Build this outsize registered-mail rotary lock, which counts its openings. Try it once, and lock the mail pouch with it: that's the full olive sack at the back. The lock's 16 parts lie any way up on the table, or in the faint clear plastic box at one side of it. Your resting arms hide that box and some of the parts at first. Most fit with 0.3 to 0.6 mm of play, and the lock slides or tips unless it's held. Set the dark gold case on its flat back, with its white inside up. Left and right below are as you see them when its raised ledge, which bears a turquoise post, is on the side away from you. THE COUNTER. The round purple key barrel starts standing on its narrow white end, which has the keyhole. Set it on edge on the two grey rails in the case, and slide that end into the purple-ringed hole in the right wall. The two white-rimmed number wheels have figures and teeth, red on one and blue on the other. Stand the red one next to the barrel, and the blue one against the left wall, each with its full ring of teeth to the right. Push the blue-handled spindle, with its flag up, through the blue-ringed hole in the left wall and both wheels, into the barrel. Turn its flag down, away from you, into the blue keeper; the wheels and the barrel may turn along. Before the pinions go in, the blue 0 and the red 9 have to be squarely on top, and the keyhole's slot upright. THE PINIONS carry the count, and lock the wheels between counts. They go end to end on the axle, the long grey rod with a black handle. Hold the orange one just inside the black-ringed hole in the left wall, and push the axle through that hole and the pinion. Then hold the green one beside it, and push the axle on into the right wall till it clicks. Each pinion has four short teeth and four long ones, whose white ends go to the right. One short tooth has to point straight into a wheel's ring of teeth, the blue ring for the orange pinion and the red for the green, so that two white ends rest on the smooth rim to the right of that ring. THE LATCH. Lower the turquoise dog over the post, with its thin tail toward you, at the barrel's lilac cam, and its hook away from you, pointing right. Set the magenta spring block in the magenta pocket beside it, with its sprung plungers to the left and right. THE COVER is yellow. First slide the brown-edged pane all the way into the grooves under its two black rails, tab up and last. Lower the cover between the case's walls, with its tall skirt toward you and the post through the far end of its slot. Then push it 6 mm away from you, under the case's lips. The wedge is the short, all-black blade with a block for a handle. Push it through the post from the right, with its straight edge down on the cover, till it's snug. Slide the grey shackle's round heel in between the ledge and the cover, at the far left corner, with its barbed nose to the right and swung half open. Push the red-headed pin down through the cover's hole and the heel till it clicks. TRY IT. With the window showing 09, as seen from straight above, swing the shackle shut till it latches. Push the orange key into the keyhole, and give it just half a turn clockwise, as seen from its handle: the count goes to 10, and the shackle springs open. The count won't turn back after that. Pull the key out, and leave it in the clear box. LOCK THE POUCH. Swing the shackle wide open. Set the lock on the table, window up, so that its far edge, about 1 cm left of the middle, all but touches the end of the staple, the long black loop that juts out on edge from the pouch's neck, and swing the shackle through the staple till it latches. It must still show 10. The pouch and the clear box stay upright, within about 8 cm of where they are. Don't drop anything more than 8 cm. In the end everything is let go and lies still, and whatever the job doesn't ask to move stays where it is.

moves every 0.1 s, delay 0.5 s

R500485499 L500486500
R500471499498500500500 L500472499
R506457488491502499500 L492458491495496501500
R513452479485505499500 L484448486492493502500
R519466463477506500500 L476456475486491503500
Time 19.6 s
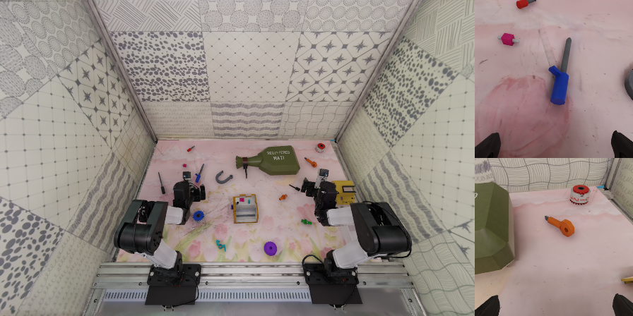C551 R594703375517538591598499482093 L442712372502553585600494501093

R523487450469507500500 L470471463480490503500
R526503441464507501500 L468484454476490503500
R523504438464505503500 L468486450476490502500
R520501440468504505500 L471485452479491501500
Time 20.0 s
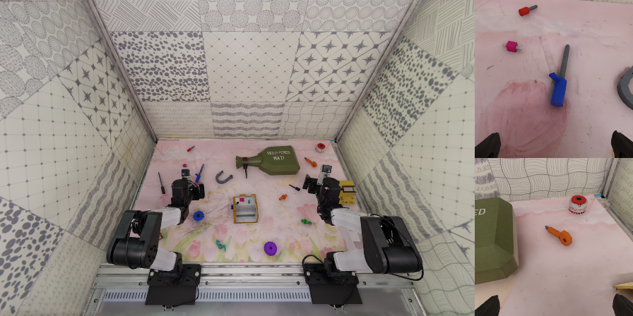C551 R595687375517536592598499482093 L442700371501553585600495502093

R516498442472503506500 L473483455481492501500
R509500450476501506500 L479487462484495500500
R508499451477501507500 L481486463485496500500
R509496451478501509500 L481483462486496499500
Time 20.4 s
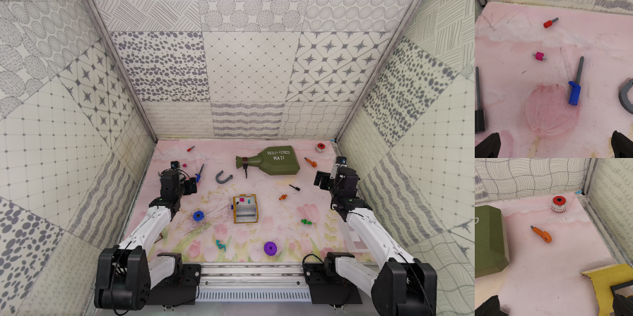C551 R603677363525555580596495474093 L433688363492563577599498512093

R508494456481501508500 L484481465488497499500
R505500460482501510500 L485480466489498498500
R500508465482500511500 L487483466489499497500
R500511468483500511500 L489485468489499497500
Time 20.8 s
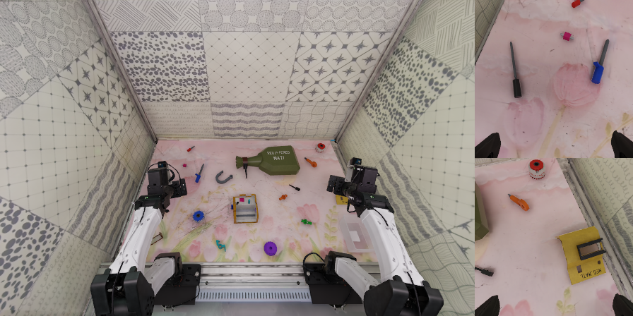C551 R610674350525572565595494470093 L424682353485574566597500522093

R498507475487499509500 L494488474491500497500
R495503482492498506500 L497493477491500496500
R494500489496498504500 L496497480492500496500
R494499493498498503500 L496498482492500496500
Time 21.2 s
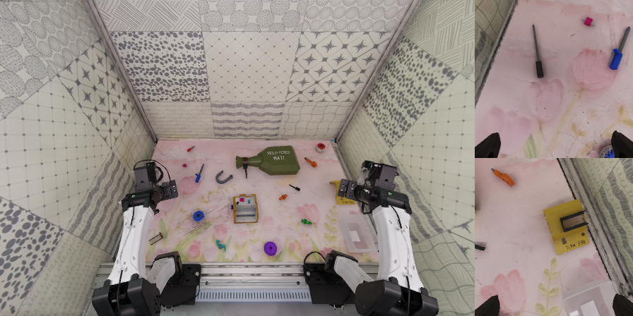C551 R615671339523583552594496465093 L417676344481580557596502529093

R496497495 L498497485494500497500
R497497495 L499496488495500497500
R498497496 L499496489496500497500
R498497497 L498495489496500497500
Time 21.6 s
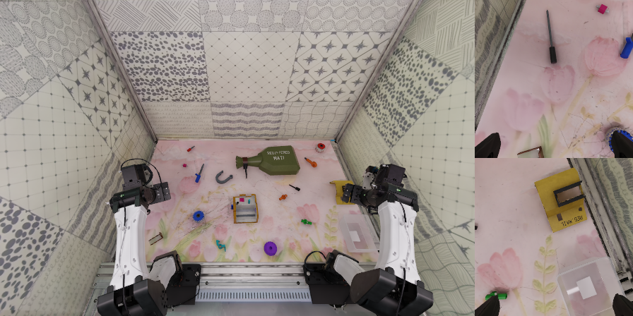C551 R616673334517589543594499465093 L413674338482585549595501533093

R499497498 L498495489496500498500
R499498499 L500495492497501498500
L501495494
L502495496
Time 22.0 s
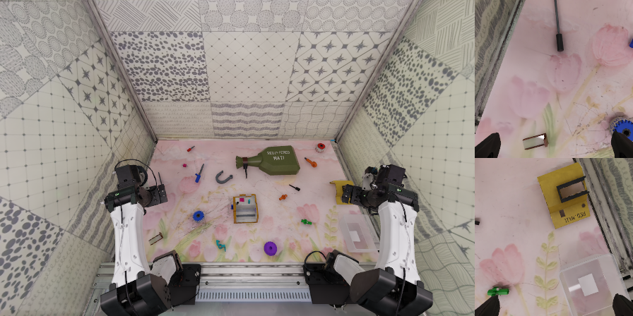C551 R615673334516589542594500466093 L411674334483588544594501535093

L503494497
L503494498
L502494498
L502495499
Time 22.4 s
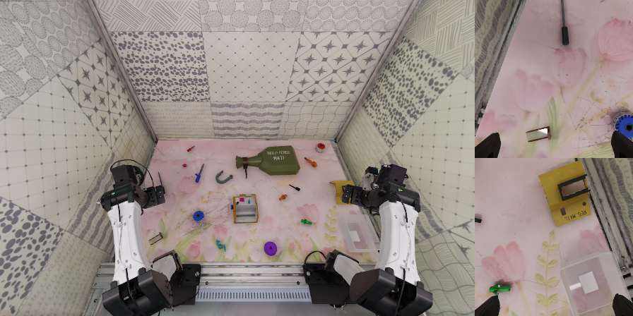C551 R615673333515590542594500466093 L410674332484590541593501536093

L501498499
hold
hold
hold
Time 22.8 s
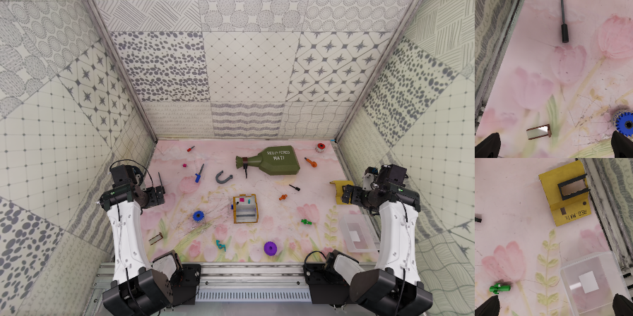C551 R615673333515590542594500466093 L410673332484590541594500535093

hold
hold
R487507504498496503483
R474513509496492506483
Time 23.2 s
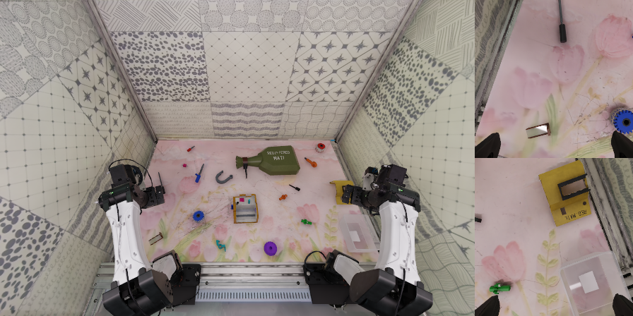C551 R615673333515590542594500466093 L411673332485590541594500534093

R463520512494489508491
R472520509494493508500
R471522505492495507500
R467523504492495507500
R459526504490493507500
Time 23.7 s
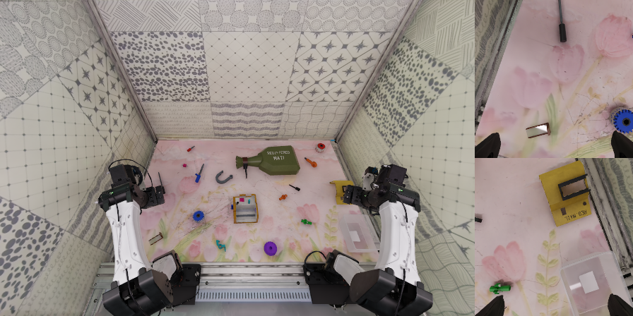C551 R612673334513590543595501470077 L411673332485590541594500535093

R470523502491496505500
R471522499492498504500
R467522497492498503500
R460524497491496503500
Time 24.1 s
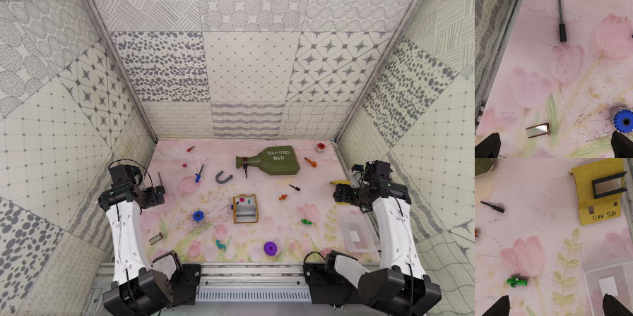C551 R602676338503592540598506480077 L411673332485590541594500535093

R472520497492498502500
R474520495492499501500
R471520492492499500500
R462523489491497499500
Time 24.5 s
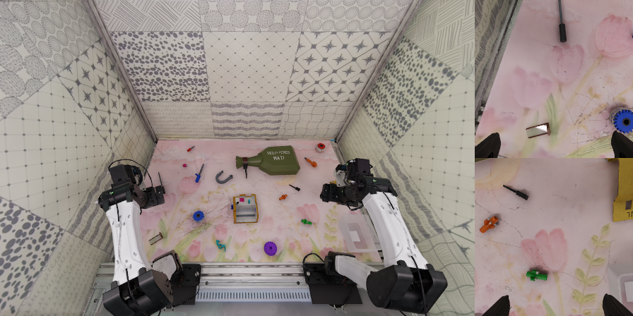C551 R590680338495594534599510488077 L411673332485590541594500535093

R473521491492499499500
R476520489493500498500
R475520486493500497500
R467522482493498497500
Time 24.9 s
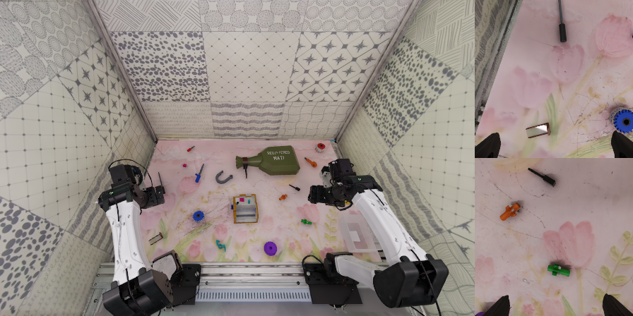C551 R579684338490595529599512495077 L411673332485590541594500535093

R476520485493499497500
R480520484493501496500
R478520481494500495500
R471522476493498495500
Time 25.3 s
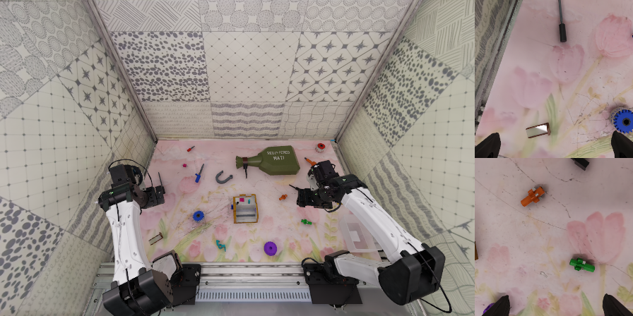C551 R567687335487596523599513500077 L411673332485590541594500535093

R480520481494499495500
R484521480494500494500
R484522476494499493500
R479524470494497493500
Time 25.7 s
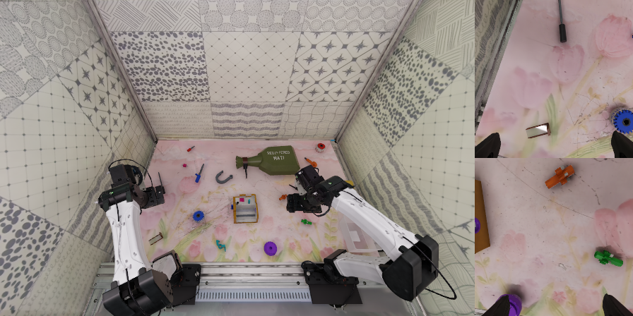C551 R557690330486597518599513505077 L411673332485590541594500535093

R486521476495498493500
R489522476496499492500
R489523473496498491500
R487525469495496490500
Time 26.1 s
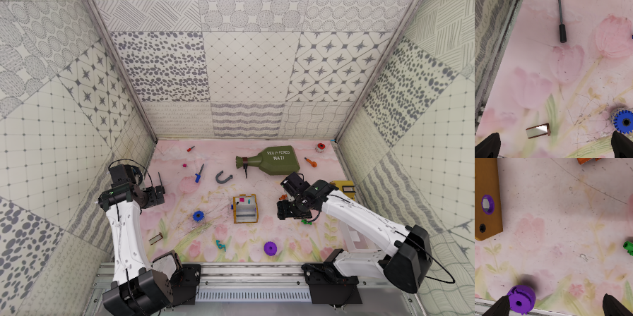C551 R548693323487598512599512511077 L411673332485590541594500535093

R492523474496497491500
R497521479497498491500
R500520481498499492500
R501520481499498491500
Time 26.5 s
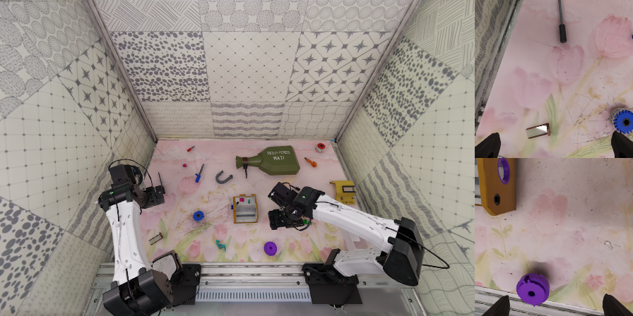C551 R540697315489599507598510517076 L411673332485590541594500535093

R503520483499498491500
R505518487499498491500
R506516490500499492500
R507515491500499492500
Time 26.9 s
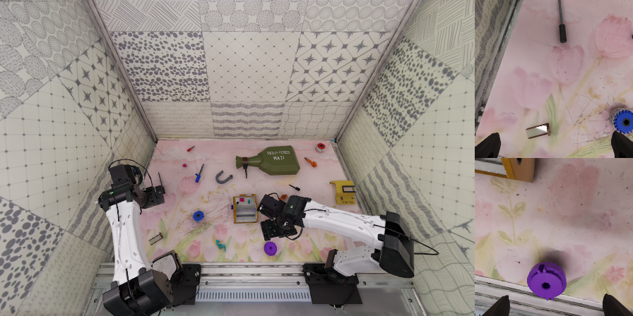C551 R534701307492600503597507523076 L411673332485590541594500535093

R507515491500499492500
R508515492500499492500
R508515492500499491500
R509513494501499492500
